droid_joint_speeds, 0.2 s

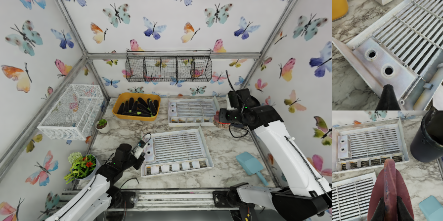R joints 15 78 88 -66 14 18, 330 -258 288, 61 -8 -79, -13 -99 0, 17. L joints -24 45 16 -15 11 11, 213 175 71, 56 -46 -69, -63 -77 0, 0. Camera -53 42 802, 63 0 -77, -1 -100 0

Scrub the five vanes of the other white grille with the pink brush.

[0.58, -0.12, -0.18, -0.12, 0.24, 0.42, 1.00, 0.00, 0.00, 0.00, 0.00, 0.00, 0.00, 1.00]
